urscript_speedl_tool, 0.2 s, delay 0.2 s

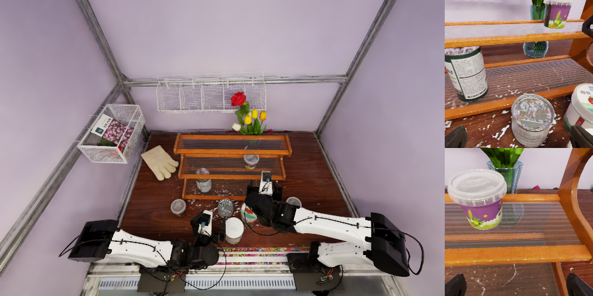R 167 705 392, 9 33 94, 100 -4 -8, 92. L -45 758 271, 31 20 93, 95 -4 -30, 92. Camera 891, -1 77 64, 100 1 0

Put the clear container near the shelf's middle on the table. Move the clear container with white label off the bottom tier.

speedl(in_tool([0.055, -0.042, 0.038, 0.02, 0.00, 0.01]), a=5) # right
rq_move(0) # right
speedl(in_tool([-0.003, -0.091, 0.053, 0.23, -0.09, -0.08]), a=5) # left
rq_move(0) # left
